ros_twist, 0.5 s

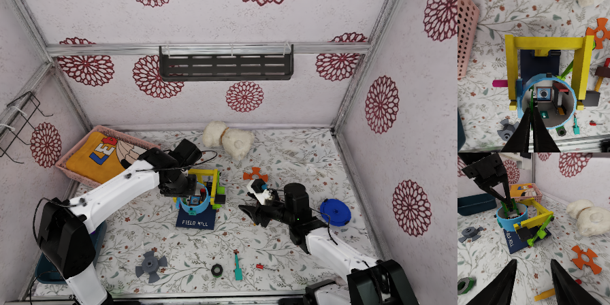R 288 -119 155, 53 76 -38, 83 -56 1, 50. L 323 85 166, 30 -5 -95, -10 -100 2, 2. Camera -136 -55 900, 65 -1 -76, -2 -100 0

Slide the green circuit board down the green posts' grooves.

right_twist: {linear: {x: 0.000, y: 0.000, z: 0.000}, angular: {x: 0.00, y: 0.00, z: 0.00}}
right_gripper: {position: 0.050}
left_twist: {linear: {x: 0.002, y: -0.001, z: -0.018}, angular: {x: 0.00, y: 0.00, z: 0.00}}
left_gripper: {position: 0.000}
